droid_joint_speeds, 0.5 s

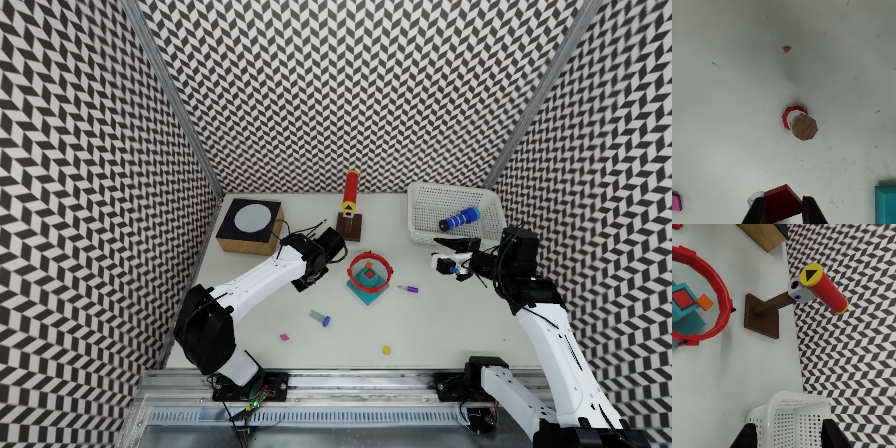R joints -2 52 51 -31 -42 -85, 281 -199 271, 65 65 -40, 59 -9 80, 38. L joints -40 89 73 -67 -22 -79, 267 164 137, 31 21 -93, 64 -77 4, 22. Camera -118 68 881, 62 0 -79, 0 -100 0

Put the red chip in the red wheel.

[0.00, 0.01, 0.01, 0.00, 0.00, 0.00, 0.59, -0.35, 0.57, 0.64, 0.25, 0.12, 0.77, 1.00]
